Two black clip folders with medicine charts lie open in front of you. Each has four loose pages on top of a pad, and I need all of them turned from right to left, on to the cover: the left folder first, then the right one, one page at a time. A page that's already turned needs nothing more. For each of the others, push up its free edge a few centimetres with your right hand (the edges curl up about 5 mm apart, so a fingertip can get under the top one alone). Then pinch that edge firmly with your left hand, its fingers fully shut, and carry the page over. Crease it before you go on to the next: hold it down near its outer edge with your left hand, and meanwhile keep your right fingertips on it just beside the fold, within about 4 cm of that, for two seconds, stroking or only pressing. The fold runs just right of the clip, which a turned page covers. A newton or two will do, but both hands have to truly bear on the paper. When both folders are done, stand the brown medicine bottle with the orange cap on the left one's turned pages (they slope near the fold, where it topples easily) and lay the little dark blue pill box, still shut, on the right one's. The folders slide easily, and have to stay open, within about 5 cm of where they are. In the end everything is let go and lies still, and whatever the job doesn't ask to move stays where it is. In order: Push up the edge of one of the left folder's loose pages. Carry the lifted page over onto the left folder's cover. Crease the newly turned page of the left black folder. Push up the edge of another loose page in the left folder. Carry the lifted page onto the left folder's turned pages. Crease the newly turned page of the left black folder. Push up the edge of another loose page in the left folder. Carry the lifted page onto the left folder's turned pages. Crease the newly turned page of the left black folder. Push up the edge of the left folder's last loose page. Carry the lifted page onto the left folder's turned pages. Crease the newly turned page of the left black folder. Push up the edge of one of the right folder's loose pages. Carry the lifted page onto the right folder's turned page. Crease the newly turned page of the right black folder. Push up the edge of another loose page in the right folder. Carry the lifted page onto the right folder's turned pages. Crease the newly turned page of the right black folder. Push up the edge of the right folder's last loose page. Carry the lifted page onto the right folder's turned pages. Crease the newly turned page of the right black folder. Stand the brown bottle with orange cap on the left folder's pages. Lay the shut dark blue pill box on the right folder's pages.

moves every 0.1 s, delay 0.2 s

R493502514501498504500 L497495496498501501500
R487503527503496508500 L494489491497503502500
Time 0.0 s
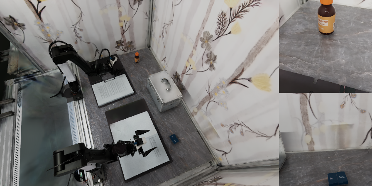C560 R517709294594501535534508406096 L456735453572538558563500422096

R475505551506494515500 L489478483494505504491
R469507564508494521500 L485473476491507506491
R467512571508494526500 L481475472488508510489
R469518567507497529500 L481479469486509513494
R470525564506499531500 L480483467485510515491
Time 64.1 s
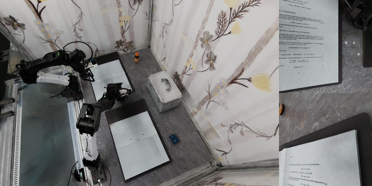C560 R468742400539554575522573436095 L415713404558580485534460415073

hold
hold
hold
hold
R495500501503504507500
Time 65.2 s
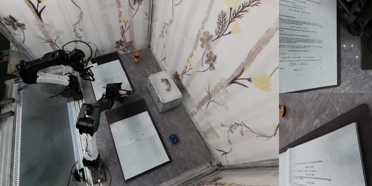C560 R463742401536553576515578439095 L416712404559579486533460415073

R484494514498496495500
R485487519499497499500
R489482521
R496474519499498501500
R497469517498498502500
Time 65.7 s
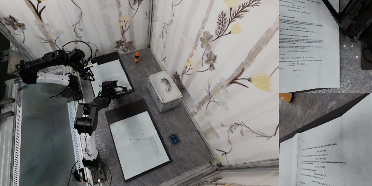C560 R457738406534552579522577440095 L416712404559579486533460415073

R496467518498497503500
R494464520498496504500
R493469522499496505500
R493477523499496505500
R494490518497497505500
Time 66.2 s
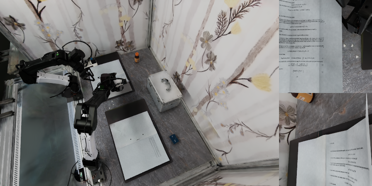C560 R456723415530550581523579443095 L416712404559579486533460415073

R495501513496497505500
R496508505495499504500
R498507502496500503500
R499504502498500503500
R499502503
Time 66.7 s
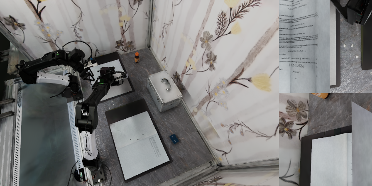C560 R455719420525552582523579443095 L416712404559579486533460415073

R500501503
R500501503
R501500502
hold
hold
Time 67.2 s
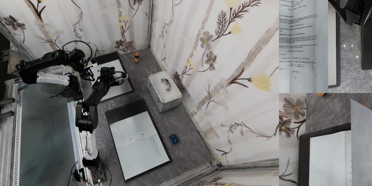C560 R454719420524553582522579443095 L415712404559579486533460415073

hold
hold
hold
L516510504501497496500
L532519508501494492500
L528534502501495495500
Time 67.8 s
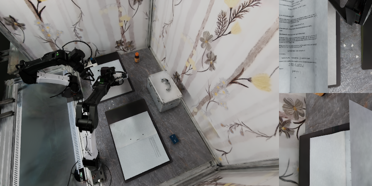C560 R455719420524553581521579442095 L416712404560579486533460415073

L519542494500497498500
L509537492500499500482
L503533495500500501482
L500521501500500500467
L499514503500500501476
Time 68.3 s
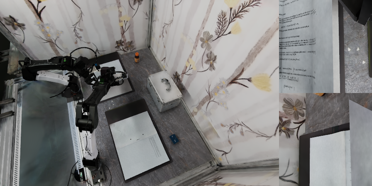C560 R455719420524553581521579442095 L420726401560579484532459415056

L499509504500500500465
L499509504500501500477
L498509503500501500479
L498510502500501501490
L497510499
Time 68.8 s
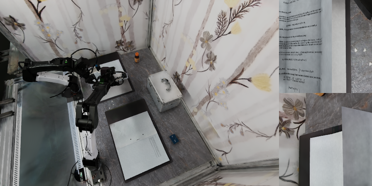C560 R455719420524553581521579442095 L420728403560579486533460415001

L495511498500502503500
R501500495 L490505498499505504500
R503499490 L486499498499508505500
R504499485 L489486510499504503500
R504497480 L493477518499499501500
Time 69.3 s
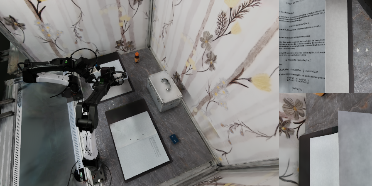C560 R455720420524553581521579442095 L419728405560579486533460414000

R502488484 L496484514
R499476491504500499500 L497494505
R498470497506499498500 L498502497499503501500
R498473497505499498500 L499503495499503501500
R497476497504499498500 L499503495499503501500
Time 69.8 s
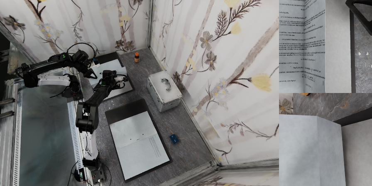C560 R457725416524557579520576439095 L418721411560579489536460415000

R497477496504499499500 L499503495498503501500
R498480496504499499500 L499503496498502501500
R498489497 L499502496
R498499499 L499502497
R498507500 L499502498
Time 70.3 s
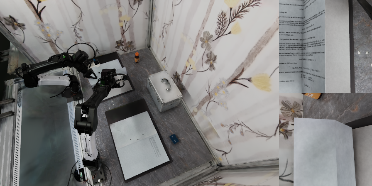C560 R456717415525552582521579443095 L418721410560579487535460415000

R499508499 L499502499
R499507500 L499502499
R499507500 L499502500
R500505500 L499502501
R500505500 L499502501
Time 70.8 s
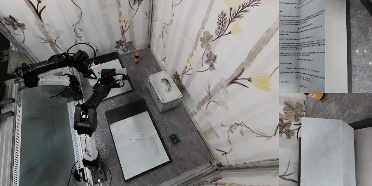C560 R456718415525552582521579443095 L418721409560579486533459415000

R500505500 L499502500
R500505500 L499502500
R500505500 L499502500
R500504500 L499502501
R500504501 L499502501
R500504501 L499502500
R500503501
R500503501
R500503501 L499502501
R500502500
R501501500
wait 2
R501499498500500500489 L498497499
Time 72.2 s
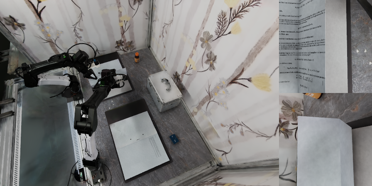C560 R456719415524553581521579442095 L418722409560579486533459415000

R502499495500500500489 L498493497500499502500
R503499492500500500482 L499487497
R503498490500500500488 L499481497
R504492491501500499488 L499480498
R505485493503500499494 L499481498500500501500
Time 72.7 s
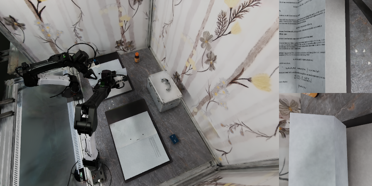C560 R456723413524556580521577440073 L418719409560579486533459415000

R506480496504501499500 L498484498500502500500
R505477497505501499500 L497485497500505500500
R504476498505501499500 L493486502501507499500
R504476498505500499500 L491486507501509498500
R504476498505500499500 L488487515501509497500
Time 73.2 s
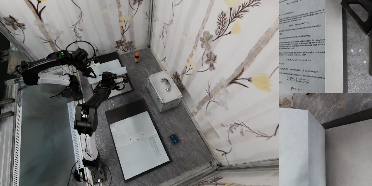C560 R456725412524557579521576439067 L418716409558580486534460415000

R504478498505500499500 L488489521503509497500
R499485500503500499500 L487491526504509498500
R494496501 L487493530506508498500
R487507503496498501488 L486496534508507499500
R482513505494498501488 L486498536509506499500
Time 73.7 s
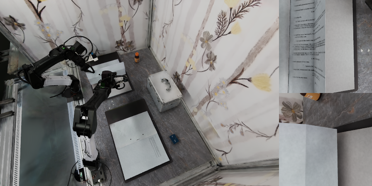C560 R457718412524553582521579443067 L413714422558580487534461414000

R475516507493497501482 L487502538510506500500
R468520510492496502488 L487507541511505501500
R467527510490497502484 L487514539511504501500
R469536509488498503490 L488519538511503502500
R471542508486498503486 L490524533511503502519
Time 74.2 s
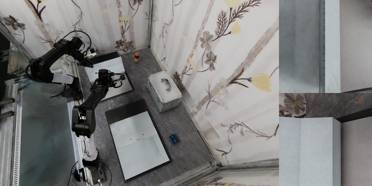C560 R449716414520554582524578443040 L407716436558581491535466413000

R472544506485499503491 L492525527509502502519
R471542506486499502488 L492524527512503503531
R471541505486499502492 L493518533518503503518
R471541505487499502490 L489515551528504505523
R472543505487499502494 L485513567536504508514
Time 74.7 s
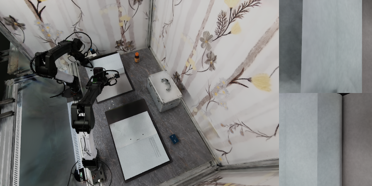C560 R437723418514562577526573437019 L403728445553585495537471412035

R472544504486499502493 L483517572539503509517
R472544504486499502500 L484522569539502509510
R471544503486499502500 L487525552531501508506
R471545502486499502500 L490524540525501507500
R472547501486499502500 L496515528519502504500
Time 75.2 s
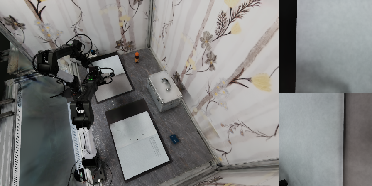C560 R426729422508568572528568432008 L397741460544588520538501408058

R472548501486499502500 L499510518514502502500
R475547499486499501492 L501509511509502500500
R478544497487499501492 L501511507506503500500
R483540495488500501500 L498512503503502502500
R488536494490500501500 L496511501502502503500
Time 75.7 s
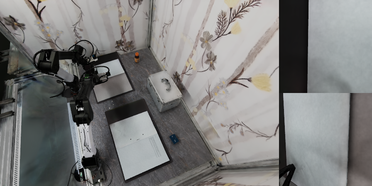C560 R417736425505574567530563428000 L395750461541588525538508408059

R492532494491501501500 L496510501502502504500
R494530494492501501500 L496509501502502504500
R495529495493501501500 L496508502503502504500
R495528495493501501500 L496508502503502504500
R495528495493501501500 L496508502502502504500
